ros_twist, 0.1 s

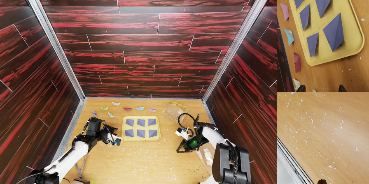R 223 -228 94, -18 68 -72, 26 -67 -70, 0. L 319 176 120, 54 -53 -66, -63 26 -73, 34. Camera -57 -1 888, 70 4 -71, 4 -100 -1

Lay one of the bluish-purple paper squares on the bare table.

right_twist: {linear: {x: 0.003, y: 0.003, z: -0.003}, angular: {x: 0.00, y: 0.00, z: 0.00}}
right_gripper: {position: 0.000}
left_twist: {linear: {x: 0.010, y: -0.018, z: -0.015}, angular: {x: 0.03, y: -0.03, z: -0.06}}
left_gripper: {position: 0.033}
